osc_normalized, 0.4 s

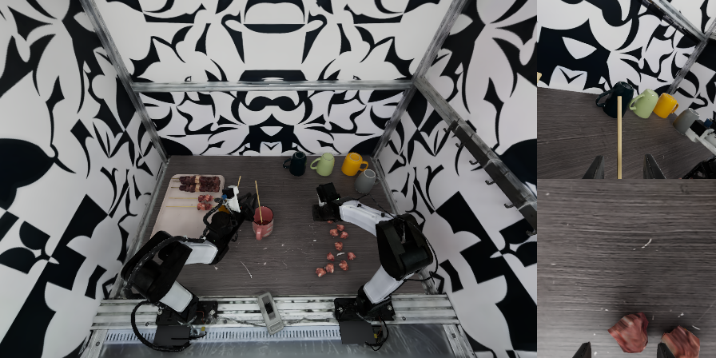R 360 -204 43, 41 2 -91, 6 -100 0, 47. L 358 86 188, 86 -51 2, -47 -77 43, 31. Camera -128 41 909, 62 -2 -78, -2 -100 1

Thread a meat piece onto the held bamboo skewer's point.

[0.006, -0.002, -0.066, -0.009, -0.005, 0.015, 0.20, 0.081, -0.049, -0.003, 0.000, 0.000, 0.000, 0.36]
